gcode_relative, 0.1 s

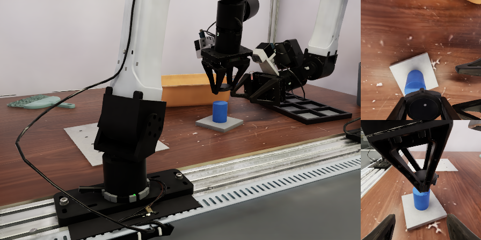R 224 -66 65, -8 98 -16, 100 8 -2, 66. L 222 -3 95, 20 -6 -98, 8 -99 8, 41. Camera -429 419 266, 86 -41 -32, -43 -90 0

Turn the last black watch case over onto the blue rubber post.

T1 G91 G1 X0.0 Y0.0 Z0.0 A0.0 B0.0 C0.0 S66.0
T2 G91 G1 X0.0 Y0.0 Z0.0 A-0.1 B-0.1 C0.1 S37.0
